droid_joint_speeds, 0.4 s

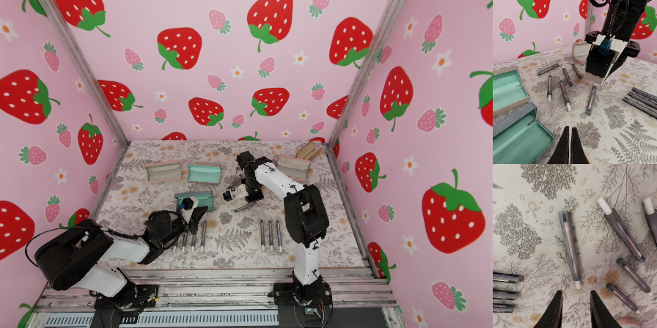R joints 28 110 87 -59 1 -81, 348 -125 84, 13 6 -99, 94 30 14, 28. L joints -39 87 14 63 8 1, 272 55 121, 67 -72 -17, -73 -68 1, 3. Camera -148 -78 893, 65 -3 -76, -2 -100 3

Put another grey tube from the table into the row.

[0.00, 0.04, -0.03, 0.06, -0.01, -0.27, 0.71, 0.03, -0.02, -0.01, -0.01, 0.03, 0.01, 0.97]
